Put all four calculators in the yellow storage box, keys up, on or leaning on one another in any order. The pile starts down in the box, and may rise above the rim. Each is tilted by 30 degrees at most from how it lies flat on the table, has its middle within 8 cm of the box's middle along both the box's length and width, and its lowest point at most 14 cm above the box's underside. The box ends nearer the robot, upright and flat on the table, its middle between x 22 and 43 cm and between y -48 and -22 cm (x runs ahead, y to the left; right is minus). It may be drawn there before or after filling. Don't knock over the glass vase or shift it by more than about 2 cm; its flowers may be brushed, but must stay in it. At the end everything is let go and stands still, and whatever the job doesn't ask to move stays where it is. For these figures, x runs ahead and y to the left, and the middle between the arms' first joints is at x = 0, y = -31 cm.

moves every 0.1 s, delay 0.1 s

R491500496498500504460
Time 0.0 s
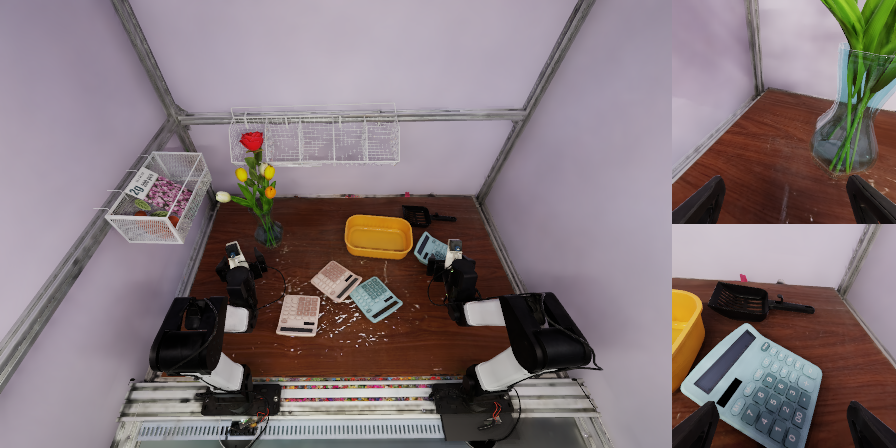C551 R597700384517534593598486487092 L424689380471516594595498530092

R482501492496501507460
R470500487494502513463
R464497483494504517483
R470496484494506517492
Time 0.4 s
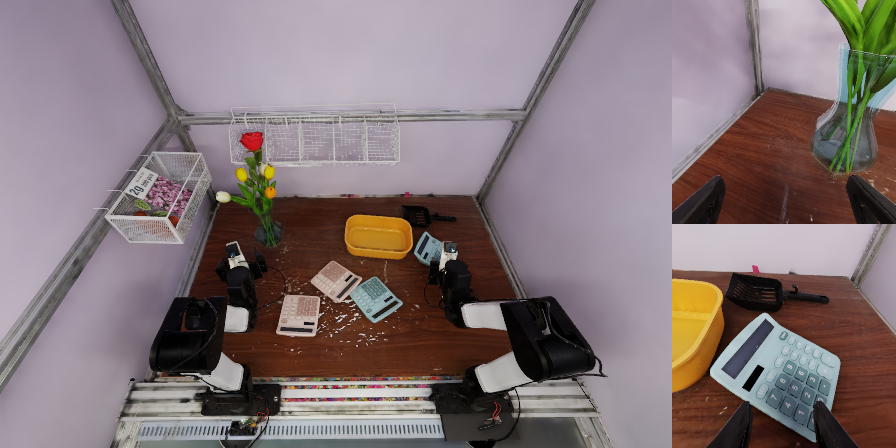C551 R589702381512540591599492491041 L424689380471516594595498530092

R472498484493508517500
R472500483491509518500
R474500484492508517500
R473498483492508518500
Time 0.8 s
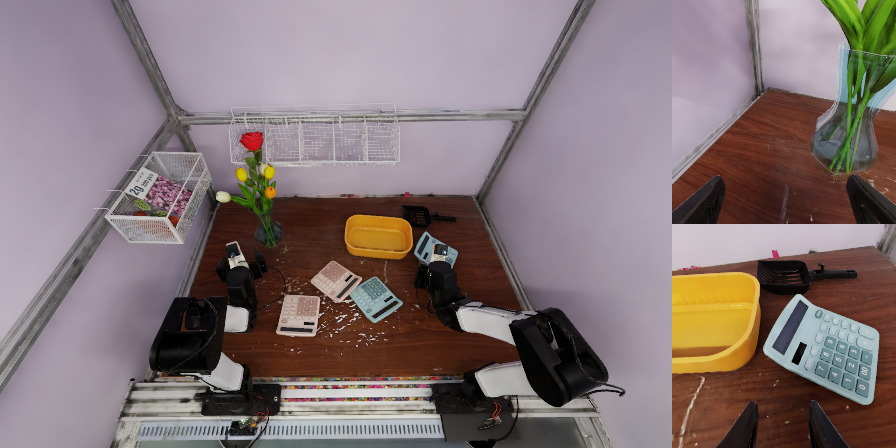C551 R576703376505548587599508489037 L424689380471516594595498530092

R472498482491509518500
R472497484492508517500
R471496484492509517500
R471497483492509518500
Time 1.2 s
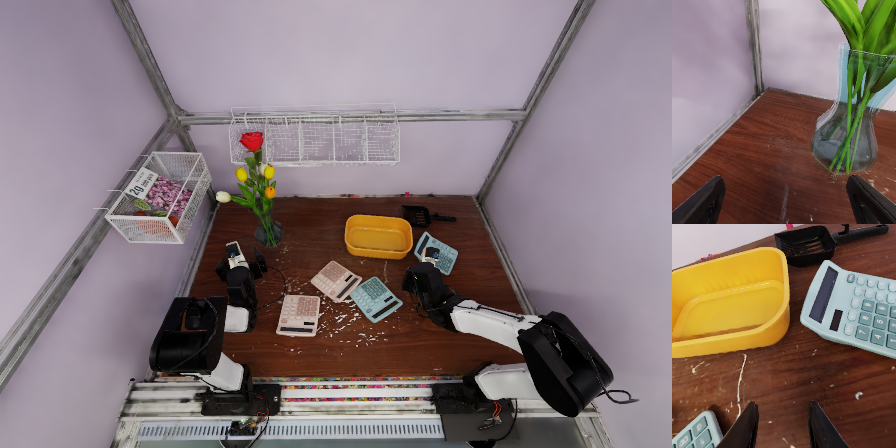C551 R564704371499557582596523485037 L424689380471516594595498530092

R473497484493509516500
R471496484493509517500
R469497484492509518500
R472497486493508516500
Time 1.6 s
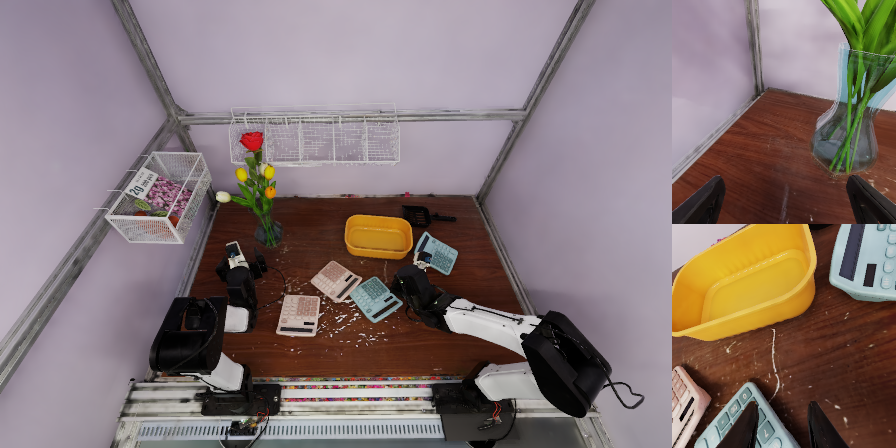C551 R551704364490563577589540479037 L424689380471516594595498530092

R470500485492508516500
R468501483491508517500
R468501485491506516500
R466499485491506517500
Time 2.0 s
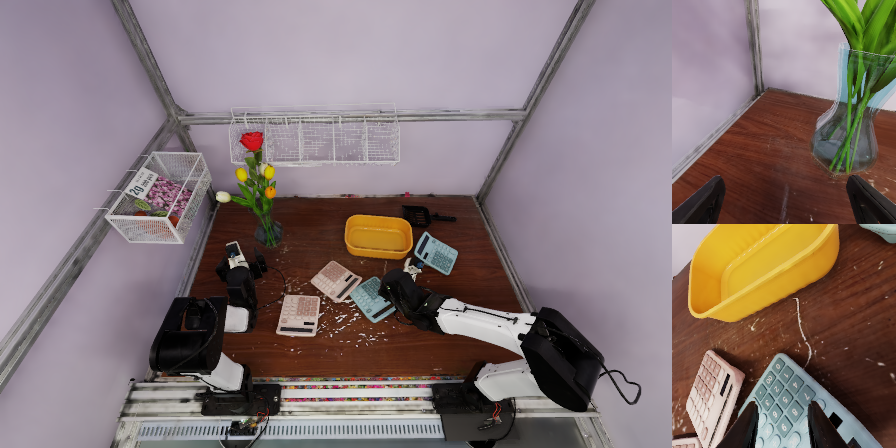C551 R539704359483567573581552471037 L424689380471516594595498530092

R464499484490506518500
R465500484491505517500
R467500485491505516500
R471500487492505515500
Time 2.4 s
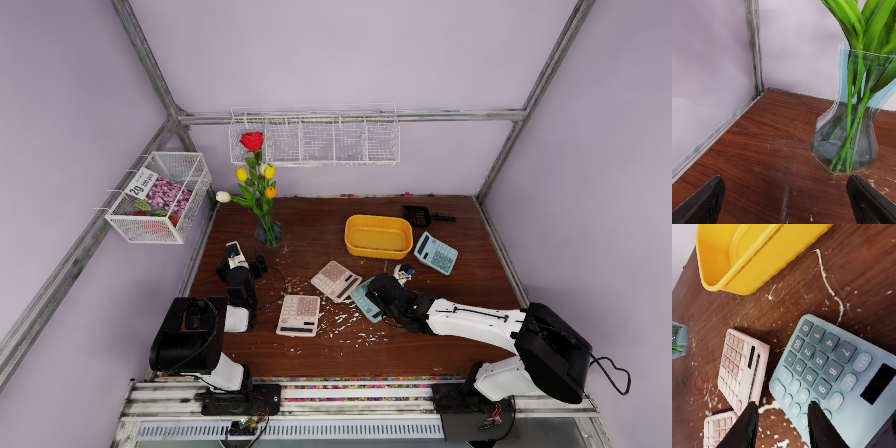C551 R528705354474569568570561464037 L424689380471516594595498530092

R473498489493504513500
R476497490495504512500
R480496493496503510500
R482496495497503509500
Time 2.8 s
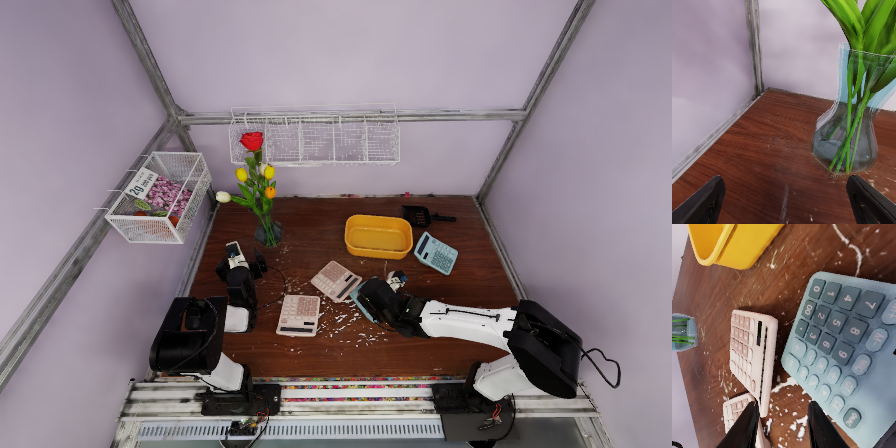C551 R522706350469570564563565458037 L424689380471516594595498530092

R484495498498502508500
R484494499499502507500
R485493498499501506500
R484493498499501506500
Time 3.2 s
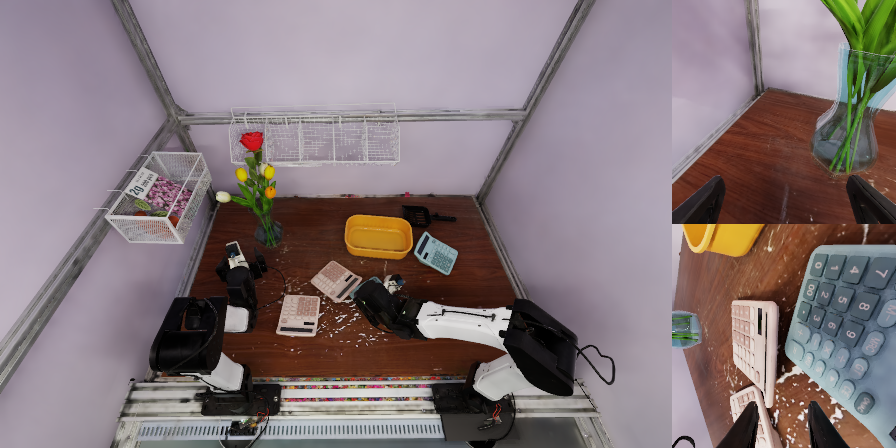C551 R518706348466571562558568455037 L424689380471516594595498530092

R485494498499501506500
R488495499499501505500
R491495500500501504500
R493494502
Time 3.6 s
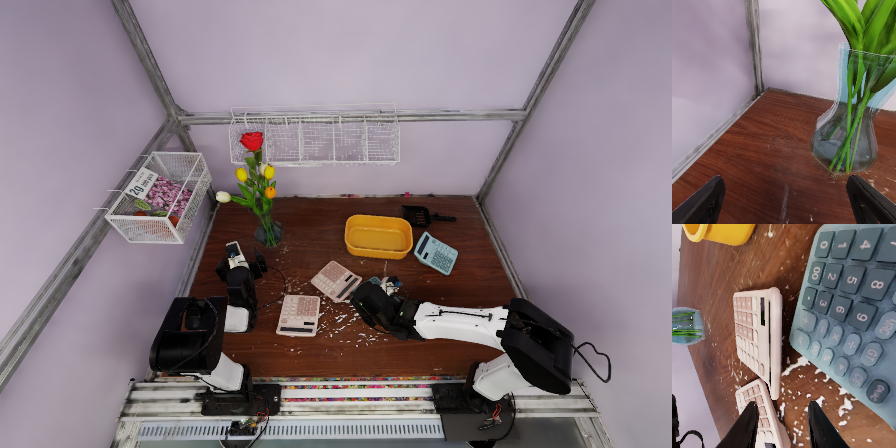C551 R516706347464570561555569453037 L424689380471516594595498530092

R493494502
R494494502
R494495502
R495495501
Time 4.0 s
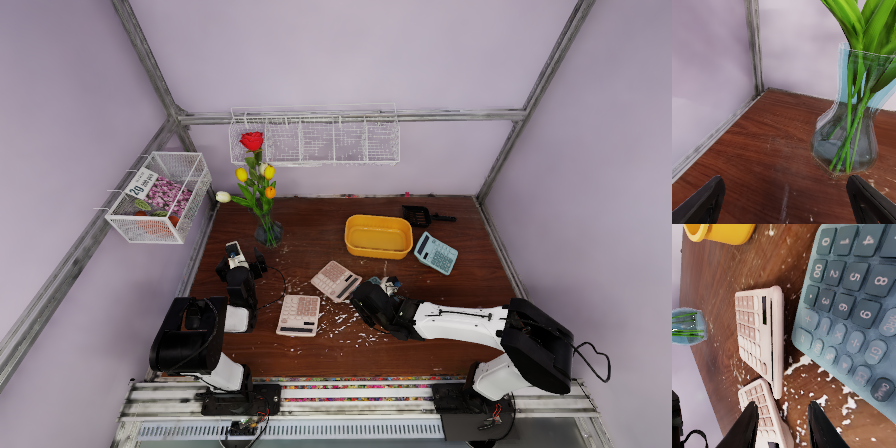C551 R515705347463570562554570453037 L424689380471516594595498530092

R497497501
hold
hold
hold
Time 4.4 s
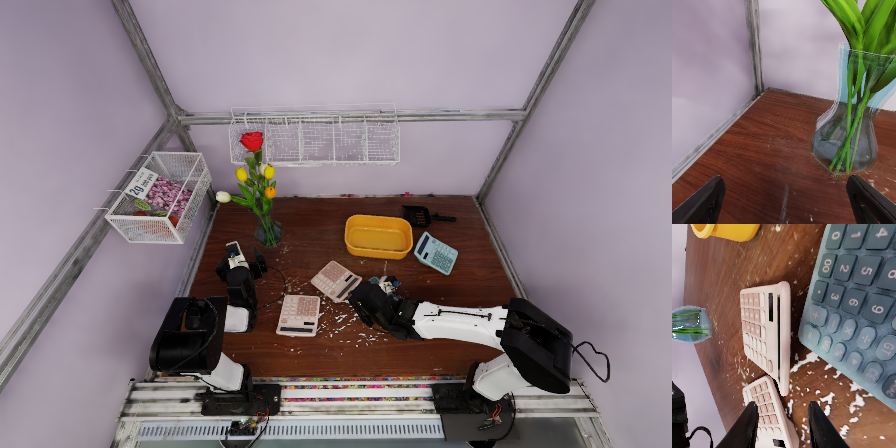C551 R514705347463569562553571453037 L424689380471516594595498530092

R498504504
R496509508
R491518515501500500500
R488523520502499501500
R486523523502498502500
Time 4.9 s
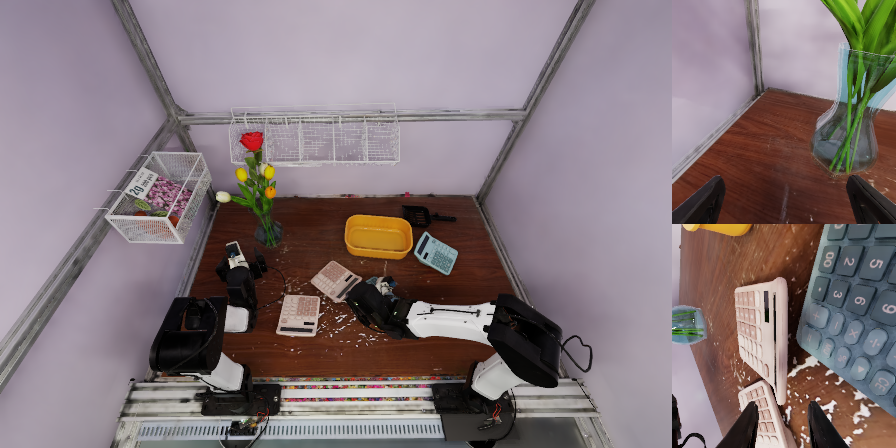C551 R511711350463570561554570453037 L424689380471516594595498530092

R485519524503498502500
R486510520503498503500
R488504516503498503500
R493500510502498502490
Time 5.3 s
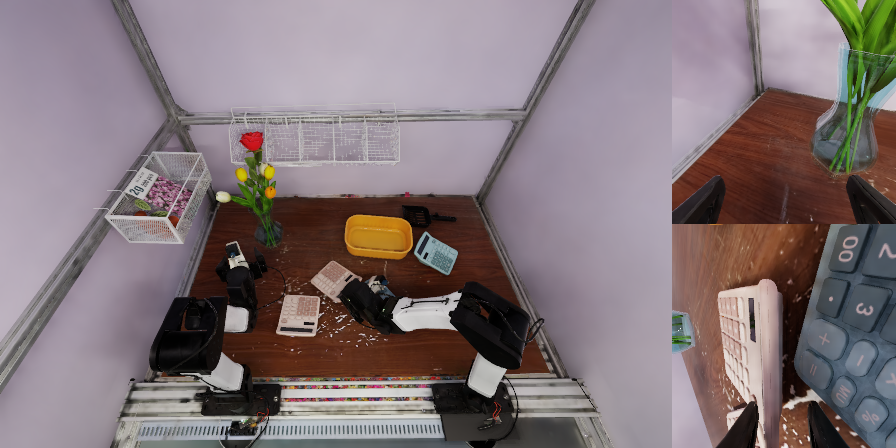C551 R508717355463569562554570453037 L424689380471516594595498530092

R497499507501499501490
R500500504501499500468
R502502503500499499473
R503503502500499499487
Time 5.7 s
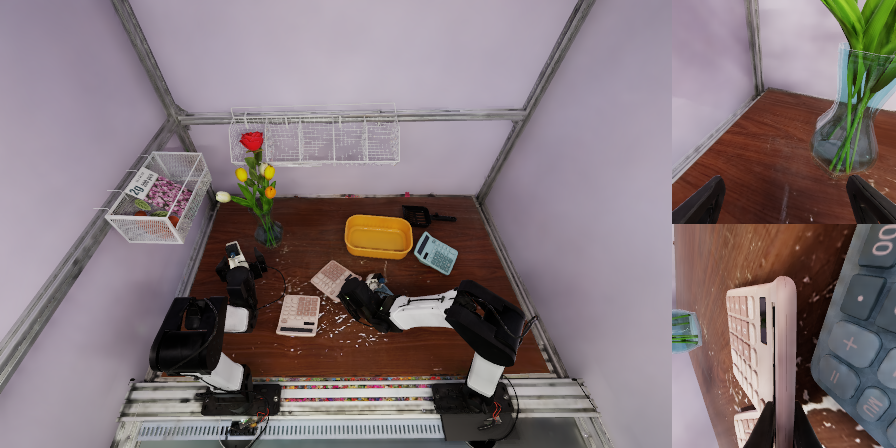C551 R506716357461568563552572455014 L424689380471516594595498530092

R503503502500499499487
R503497503500499499487
R503492503
R505478506502495498490
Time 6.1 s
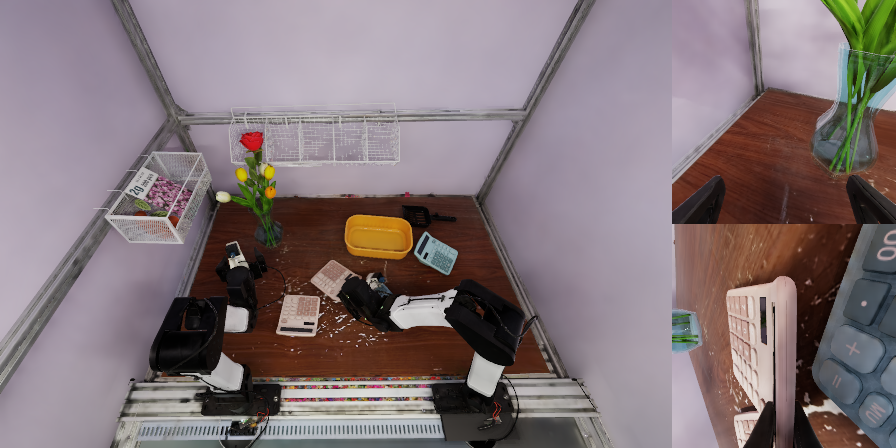C551 R506716357461568562553572455014 L424689380471516594595498530092

R508464509505491497490
R514446517508486496490
R516430523510482497490
R520425531511478498490
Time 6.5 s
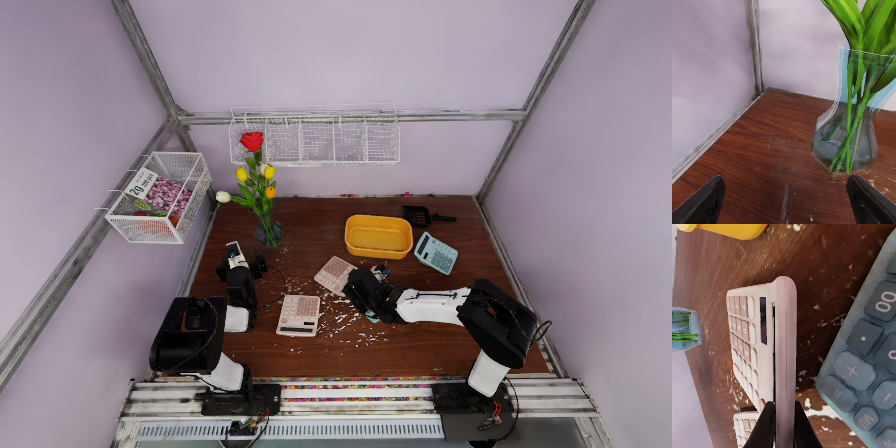C551 R512708362459568560560570462014 L424689380471516594595498530092

R524429534510476496490
R526447528507477495490
R524463521503478494490
R521472515501479495490
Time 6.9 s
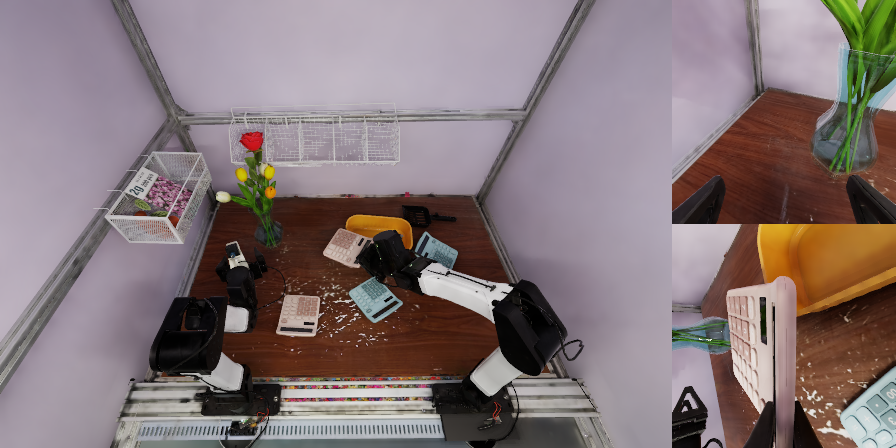C551 R522691377453566559568570476014 L424689380471516594595498530092

R512478506501483497490
R512482510500484498490
R515489514499485497490
R520489520497485497490
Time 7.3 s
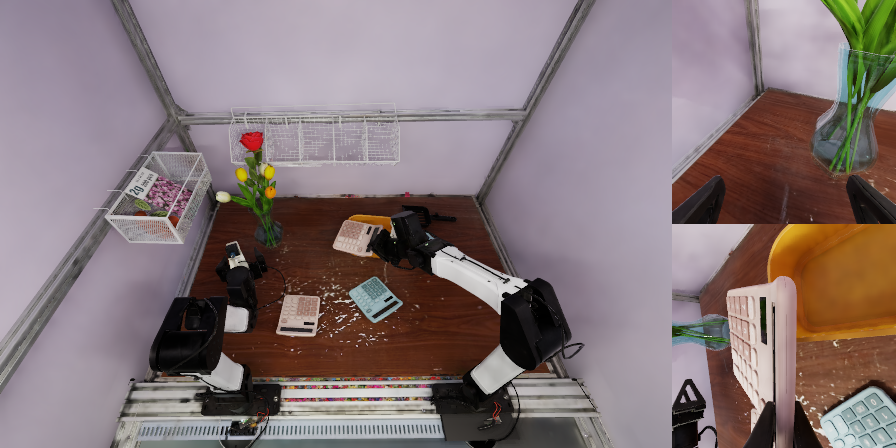C551 R529686382449568553572567484014 L424689380471516594595498530092

R517489516499488499490
R517490515498488499490
R517493514496487499490
R519495520495486499490
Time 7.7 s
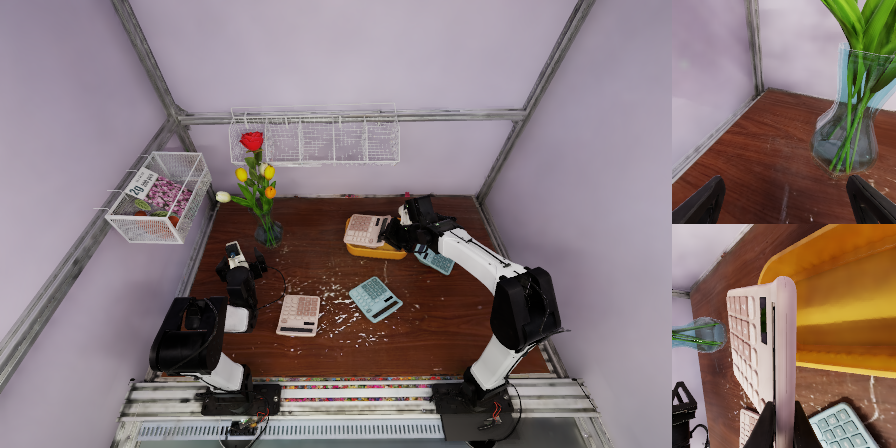C551 R538685391448571547576564487014 L424689380471516594595498530092

R516495514496488500490
R516498509495489500490
R512499504494489500490
R509498506494489501490
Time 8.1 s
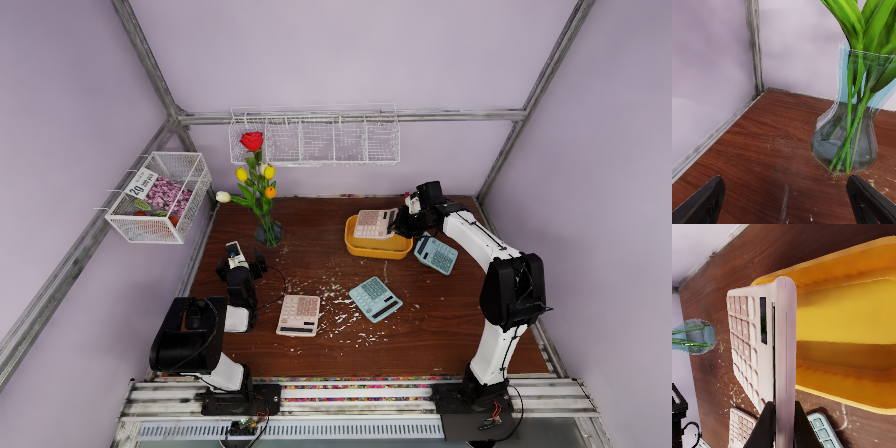C551 R547686400447575539579561490014 L424689380471516594595498530092

R507498505494491502490
R508498502494493502490
R504497498495494503490
R501496496496494503490
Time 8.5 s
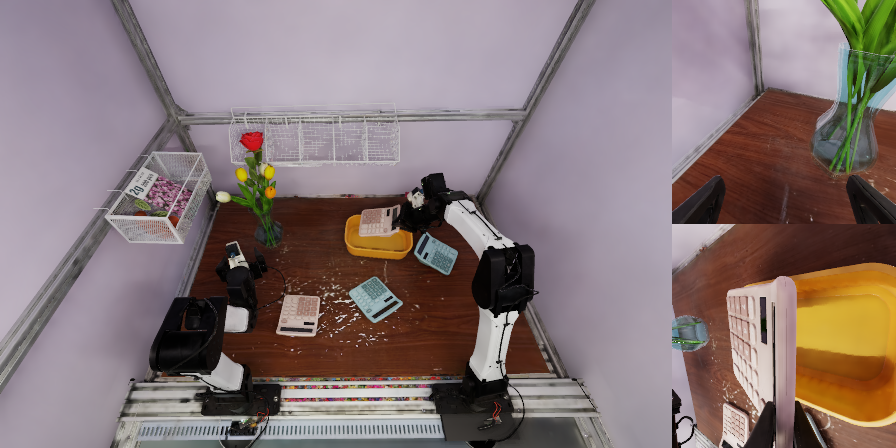C551 R551687404447578534580559491014 L424689380471516594595498530092

R499496496496494503490
R499495498496495503490
R500495499497496504490
R501496499496496504490
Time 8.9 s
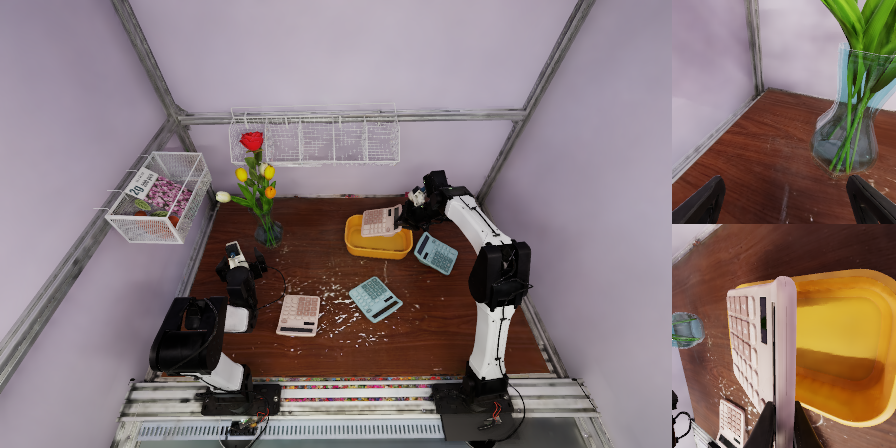C551 R553688405446579530581558491014 L424689380471516594595498530092

R500496498496496504490
R497495497497497504490
R495495494498497504490
R493494492498497504490
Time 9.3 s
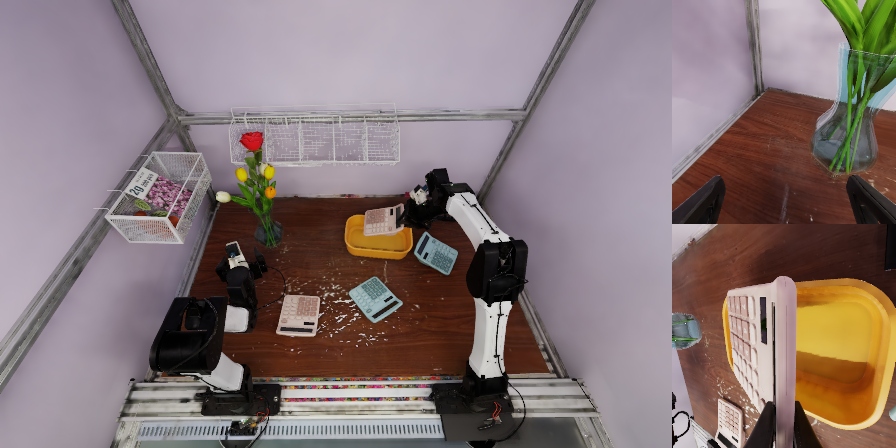C551 R555689406446580528581558491014 L424689380471516594595498530092

R493493493499497504490
R493493494499498504490
R493493494499498504490
R494493495499498504490
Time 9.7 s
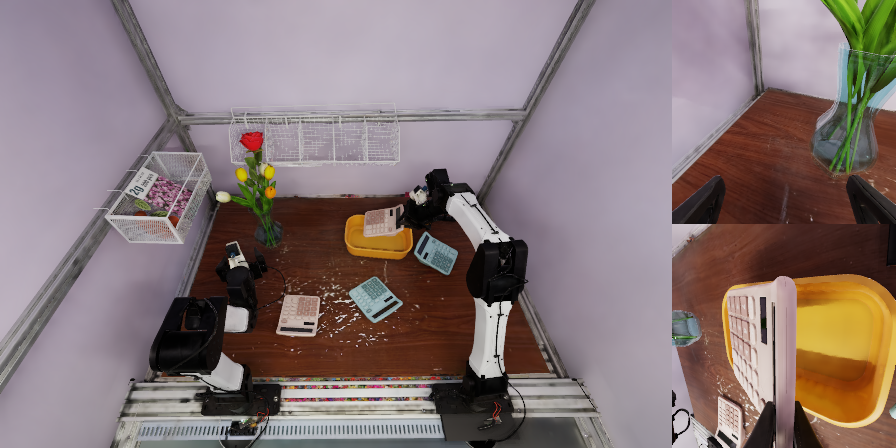C551 R555689405445579526581558491014 L424689380471516594595498530092

R495494496499499503490
R497494498
R498495500
R500495501
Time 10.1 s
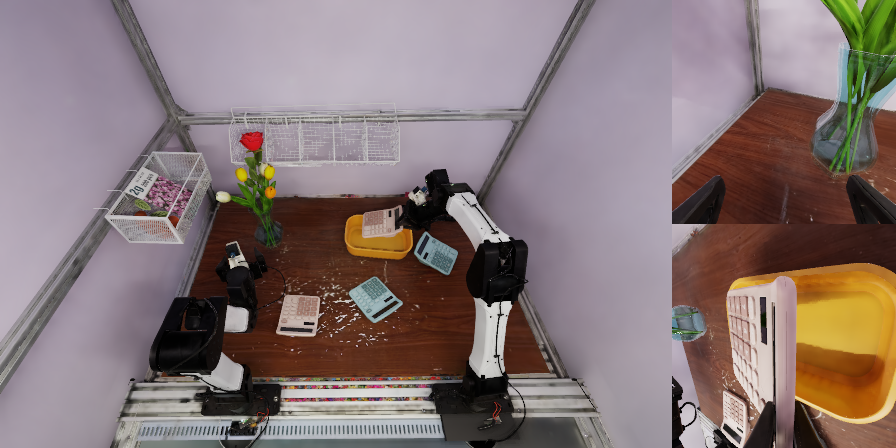C551 R554688404443578525579560491014 L424689380471516594595498530092

R500497501
R500498501
hold
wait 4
R500503498501500497490 L511500496499501501460
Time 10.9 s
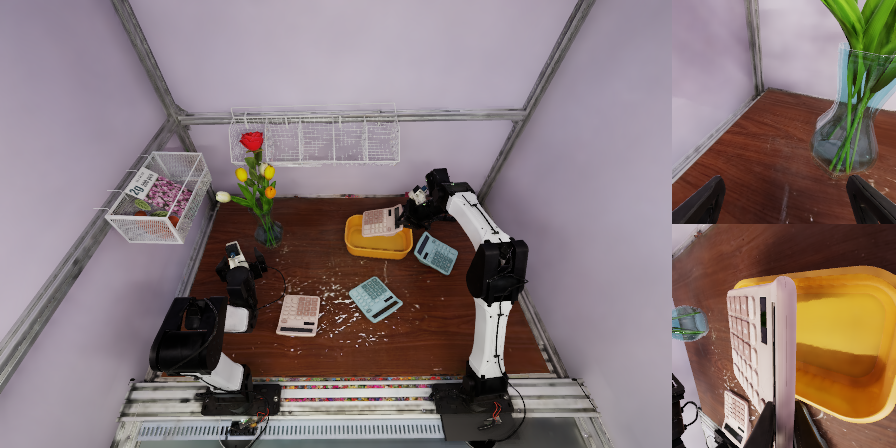C551 R554687405443578525579561492014 L424689380471516594595498530092

R499507497501500494490 L522501492498502502460
R500517497501501493490 L533501486496503504464
R499526496501501492490 L537500482494504506483
R499531496501501493490 L535501479492504508491
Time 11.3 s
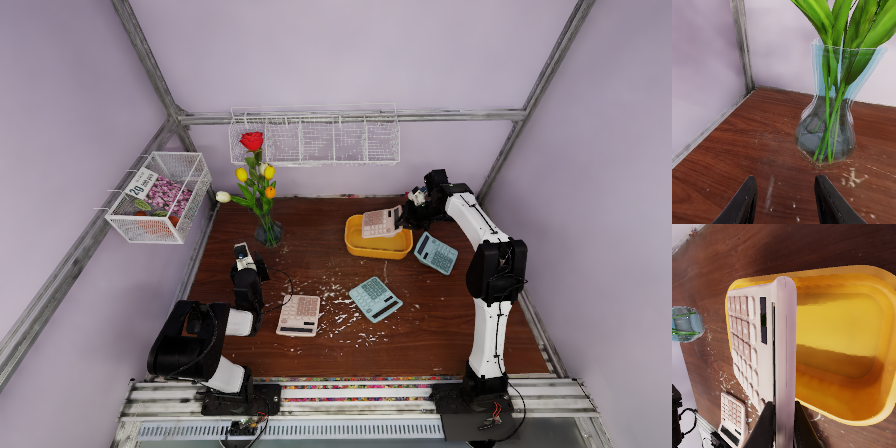C551 R553692404445580524581558491014 L435689378476517596597500524036

R501520500502501494490 L521504483492501508500
R502516503504501496490 L521508482490501509500
R502517505505501497490 L524511480488502511500
R502526502503501497490 L533508477488505512500
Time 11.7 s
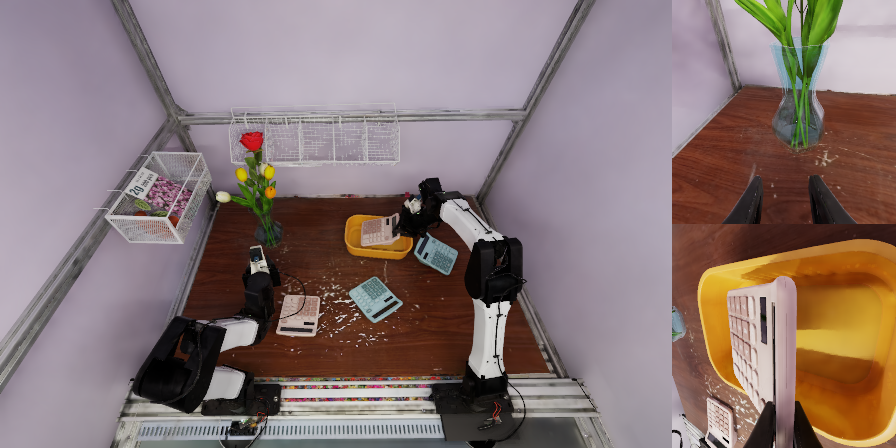C551 R553699403447582524582556491014 L446688373481521596598508517036

R502521501503501497490 L521506481491503510500
R502517503503501497490 L519506481490503511500
R501516503503500498490 L522506481490503512500
R501519502503500498490 L531502478490506513500
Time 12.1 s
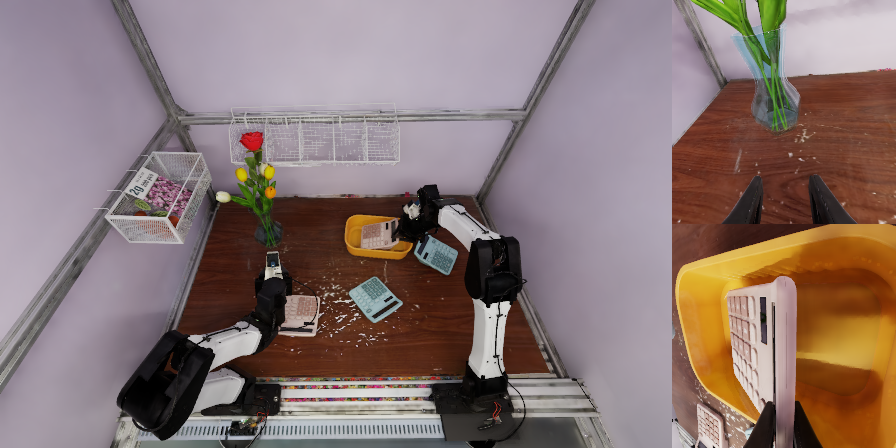C551 R553704403448582524583556491014 L454689368487527595598516509036

R501518500 L523499485493503510500
R501517499 L520498485494502510500
R501514501 L522499483494503511500
R501515500 L531497479493505511500
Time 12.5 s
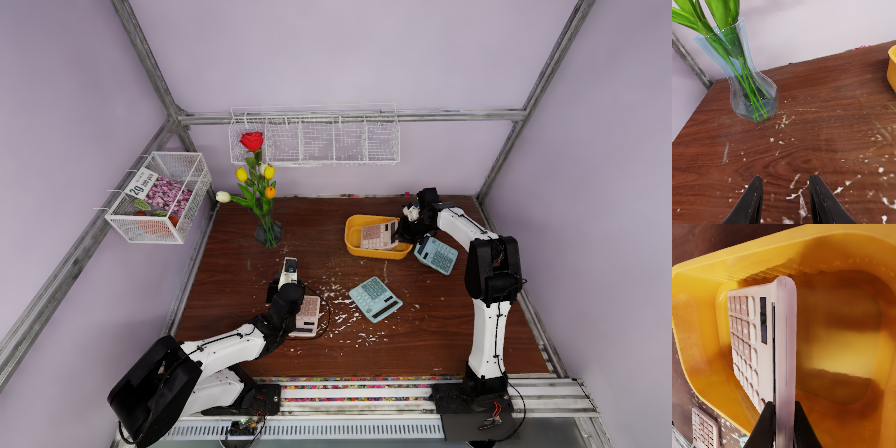C551 R553706404448581526583556492014 L466690361493534594596528497036

R501515499 L521496485496503508500
R502515497499500497490 L519496485496502508500
R502513498499500497490 L521499482495503510500
R501513498499500497490 L531497479495505511500
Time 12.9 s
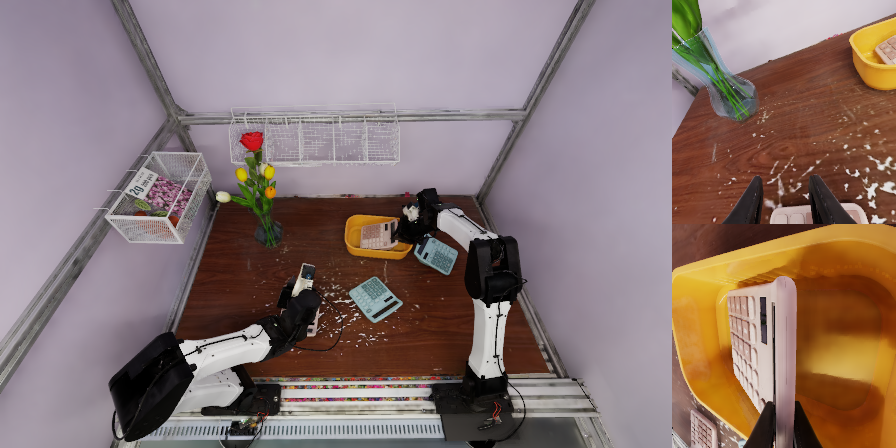C551 R553707404448581527583556492014 L475690356498538593593534488036

R501513498499500497490 L522498485496503509500
R501513498499500497521 L519500485496502510500
R501513497499500497521 L521501483496503511500
R501511497498500498517 L530499479496506512500
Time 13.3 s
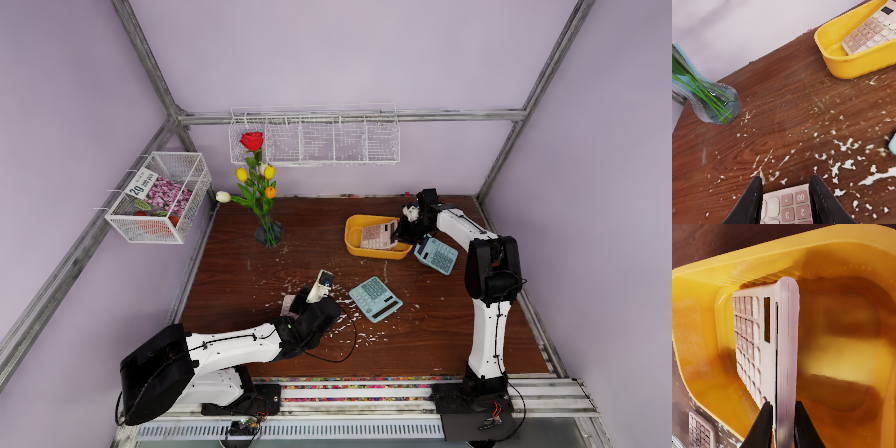C551 R553708404448581527583555493033 L487689350504543590588541477036

R501509497 L521499485497504509500
R501506499 L519500486498503510500
R501506499 L522501485498504511500
R500505499 L532500481498506512500
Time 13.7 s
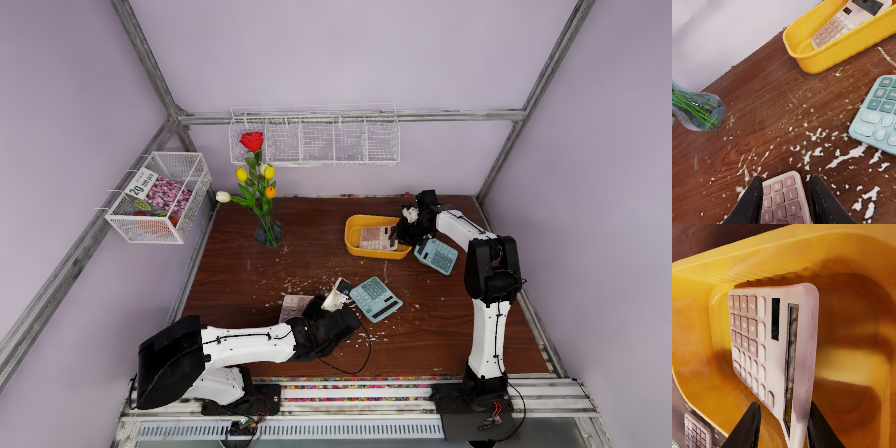C551 R553709404449582527584554492034 L496690345508547588582547468036

R500503499 L523499486499504510500
R501497498 L521500488499504510500
R502493498 L523502487499505512500
R504491497 L532503484499507513500
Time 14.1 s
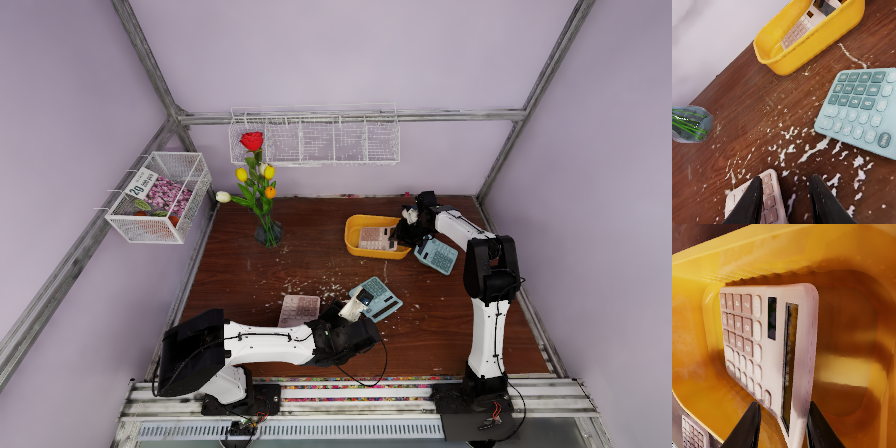C551 R554710403450582526584554492034 L508691339511552585574553458036

R504491497 L524501488500505511500
R506484497 L523504490500505511500
R509478497 L526507491499506513500
R512472497 L535510489499509514500
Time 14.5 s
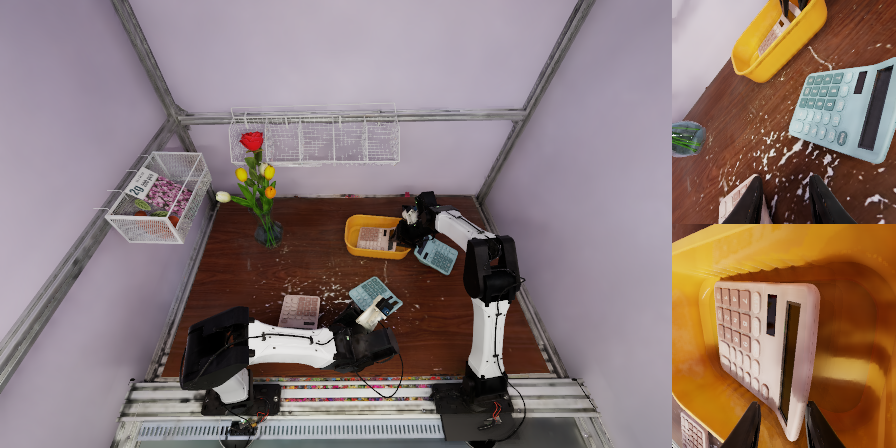C551 R554711402450583524584553491034 L517693336513554583566558452036

R509470498 L526508491499508512500
R516464500503502498500 L524512494499508513500
R522460502503502495500 L527515497499509514500
R527456502504503492500 L536520497498511516500
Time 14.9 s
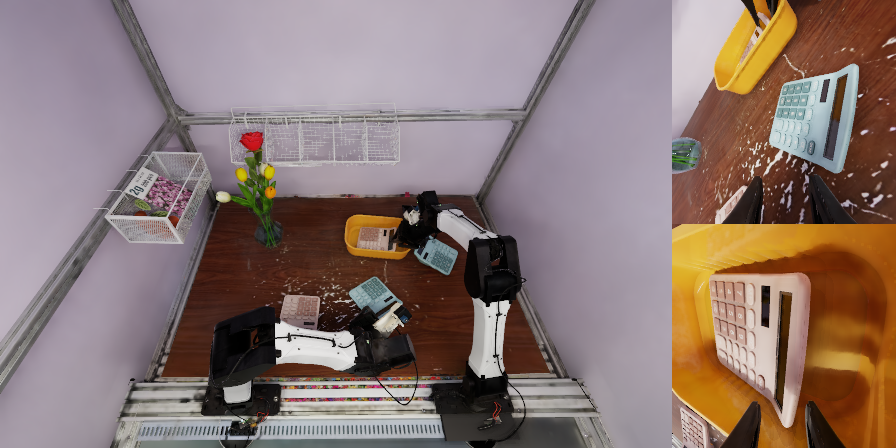C551 R556709401451584522585552490034 L527696334514556582557563447036

R523461502504503494500 L526516496499509513500
R528466501503503492500 L519512498499508511500
R529469501502504491500 L513509500500506509500
R532470503502504491500 L514508501500506507500
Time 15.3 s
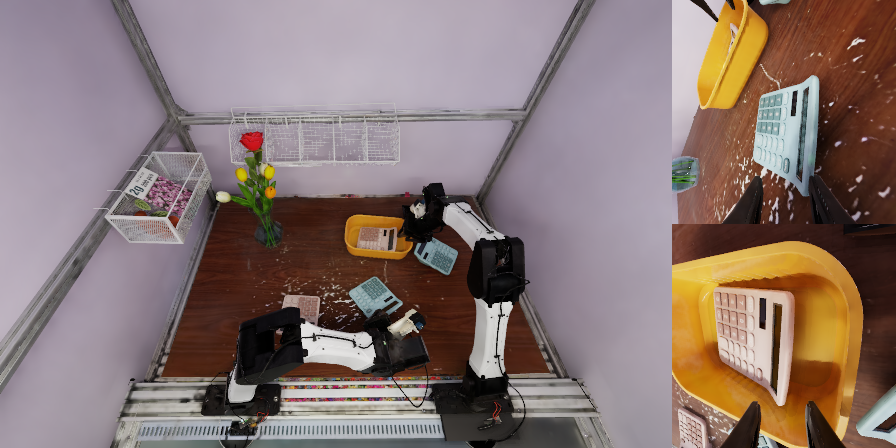C551 R561703403457587524588546490034 L535701333514559579545568442036

R530474503501504491500 L512510502500505507500
R526479500500504493500 L510508502500504506500
R522484499500503494500 L508504502500502504500
R519489498499503495500 L506501502
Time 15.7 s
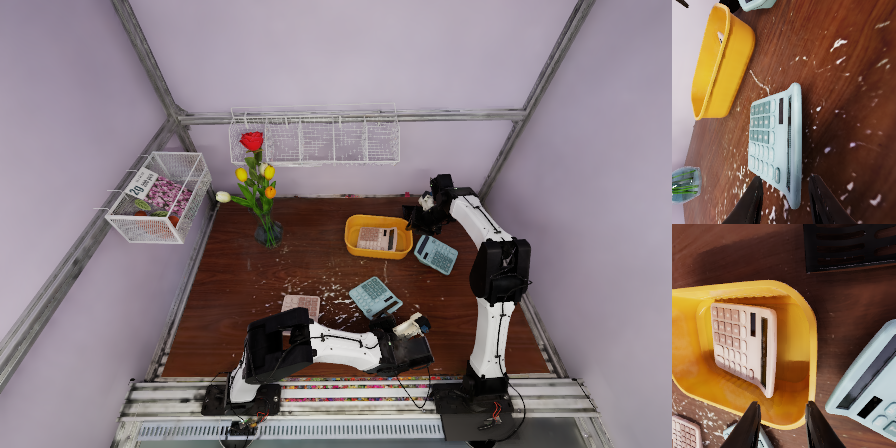C551 R568697405464589527591540488034 L538704333515560578538570439036

R518490499499503495500 L503501502
R517488501500503496500 L501501501
R517490501500503496500 L501502501
R517493500499503496500 L501502501
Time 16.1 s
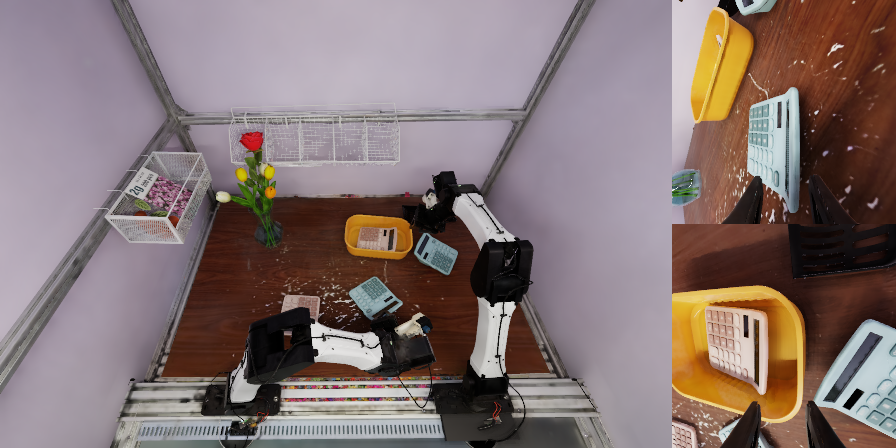C551 R572694405468590528592537487034 L539704333515561578538570439036

R515495499499503497500 L501502501
R512496500499502498500
R509498499
R508497499 L498500501
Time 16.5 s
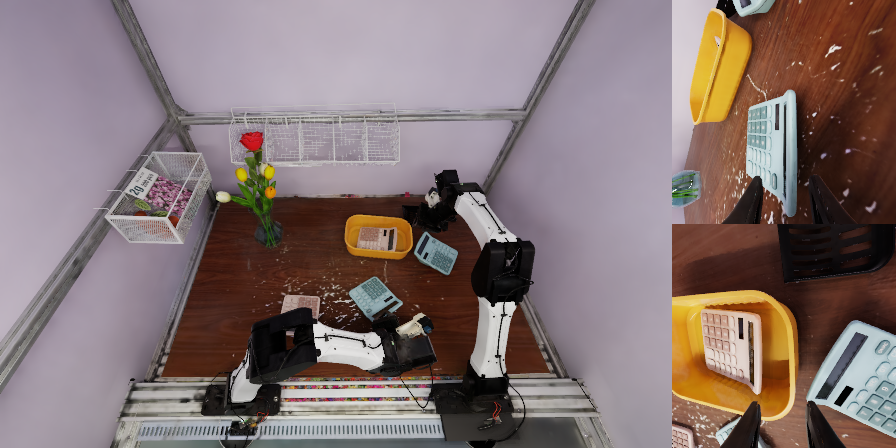C551 R573693405470591528593535486034 L540704333515561578537570439036

R508497499
R508497499
R507498500
R505499500
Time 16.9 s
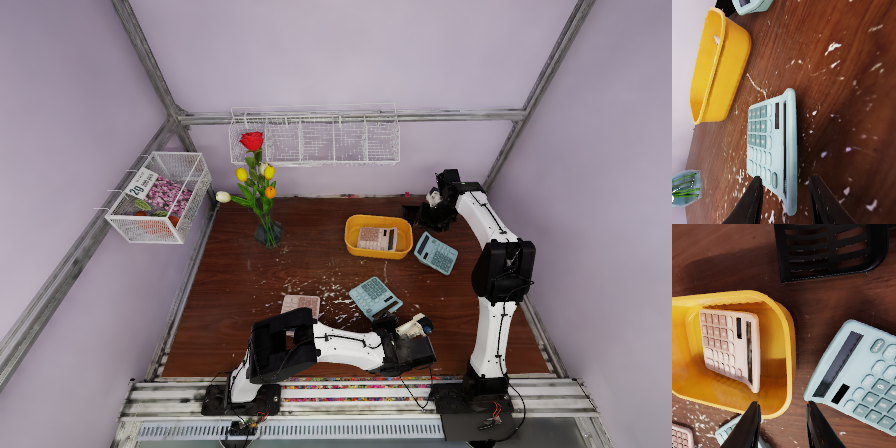C551 R575693405471591528593534485034 L540705333514561578536570439036

hold
hold
hold
hold
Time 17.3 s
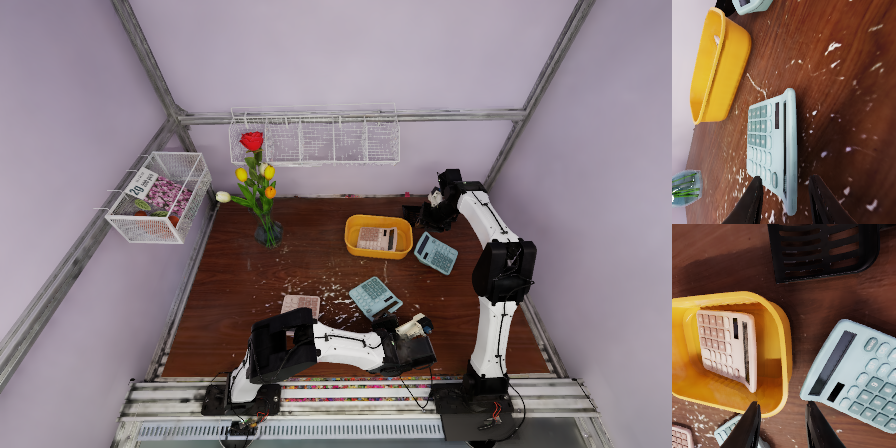C551 R576693405471592528593534484034 L540705333514561578536570439036

hold
L501503504
L502507508
L504513514
L506518520501501500500
L507518521
L507516519
